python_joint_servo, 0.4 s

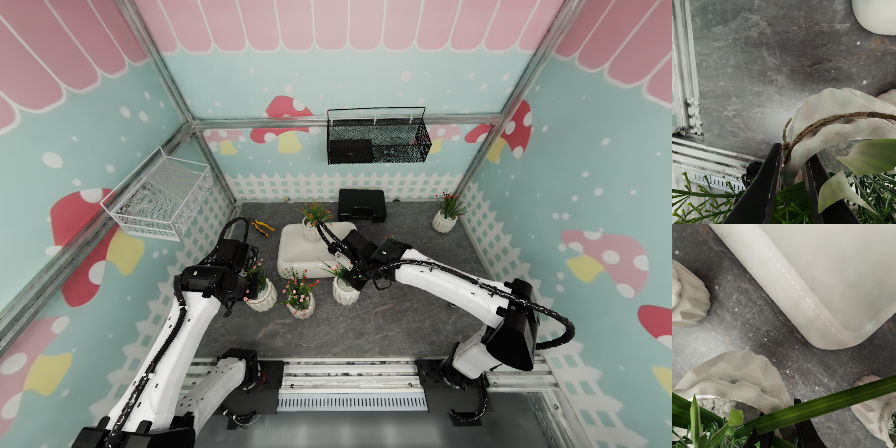R joints 52 96 83 -53 6 -3, 255 -9 160, 31 24 -92, 78 -61 11, 14. L joints -5 58 57 -72 -9 -8, 199 319 168, 29 14 -95, 12 -99 -11, 13. Camera -56 44 796, 63 0 -77, -1 -100 0
right.servo_j([0.904, 1.677, 1.442, -0.933, 0.105, -0.055])
right.gripper.move(0.014)
left.servo_j([-0.093, 1.014, 1.000, -1.249, -0.160, -0.138])
left.gripper.move(0.013)

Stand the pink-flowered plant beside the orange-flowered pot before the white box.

right.servo_j([0.975, 1.709, 1.216, -0.675, 0.100, -0.003])
right.gripper.move(0.000)
left.servo_j([-0.006, 0.939, 0.678, -0.961, -0.133, -0.065])
left.gripper.move(0.000)
